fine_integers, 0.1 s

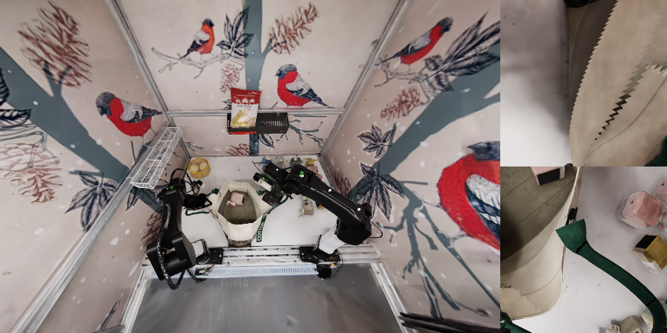R 215 -48 293, 37 14 -92, 80 -55 24, 87. L 221 280 174, 25 -53 -81, -5 -84 54, 10. Camera -120 59 884, 65 -1 -76, -2 -100 0
21493,-4783,29316,26441,14624,6181,8731,22131,28040,17399,25466,338,3453,1034

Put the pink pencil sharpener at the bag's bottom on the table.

21093,-284,31377,25491,15878,7723,8858,22131,28048,17403,25473,341,3459,496
